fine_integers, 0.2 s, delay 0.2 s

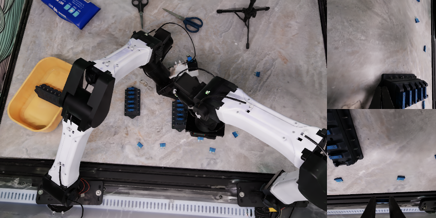R 170 -93 83, -12 2 -99, -14 -99 -1, 17. L 306 -31 18, -44 -57 -69, -81 -9 58, 0. Camera -2 -5 845, 31 3 -95, 1 -100 -3
16991,-9259,8253,-31146,2190,1874,1720,30593,-3121,1848,18760,-13958,-151,0

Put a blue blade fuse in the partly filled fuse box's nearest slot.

17464,-7825,11136,-30959,2037,-4589,236,30774,-2095,-113,19310,-14365,-447,30
